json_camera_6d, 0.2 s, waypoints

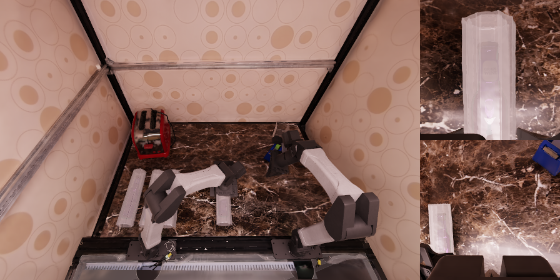R 268 164 818, -35 39 85, 93 25 27, 0. L 63 276 862, 2 41 91, 100 0 -2, 74. Camera 876, 0 -64 -77
{"right": {"position": [0.268, 0.164, 0.818], "rotation": [0.112, -0.885, 0.453, 0.929, 0.254, 0.267], "gripper": 0.000}, "left": {"position": [0.063, 0.276, 0.862], "rotation": [0.010, -0.912, 0.411, 1.000, 0.000, -0.023], "gripper": 0.074}}

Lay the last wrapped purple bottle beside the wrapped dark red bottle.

{"right": {"position": [0.268, 0.164, 0.818], "rotation": [0.112, -0.885, 0.452, 0.930, 0.254, 0.267], "gripper": 0.001}, "left": {"position": [0.061, 0.287, 0.872], "rotation": [0.018, -0.904, 0.428, 1.000, 0.021, 0.002], "gripper": 0.074}}
